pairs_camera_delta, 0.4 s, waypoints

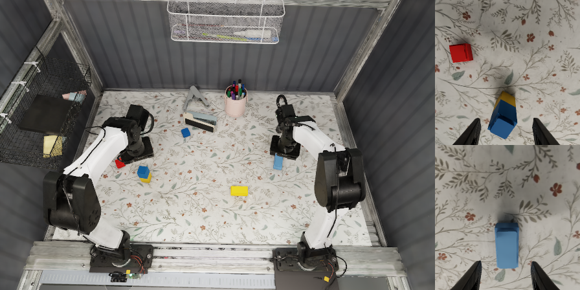R 247 37 1018, 3 40 92, 97 21 -13, 53. L -280 43 945, -12 36 93, 93 -28 23, 54. Camera 940, 1 -54 -84

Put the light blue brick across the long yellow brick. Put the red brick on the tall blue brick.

R: position x=-1 y=+5 z=+8 rotation rx=+0.5 ry=-0.3 rz=-0.8 grip=+1 | L: position x=-110 y=+6 z=+74 rotation rx=+7.3 ry=-4.2 rz=-5.2 grip=-1
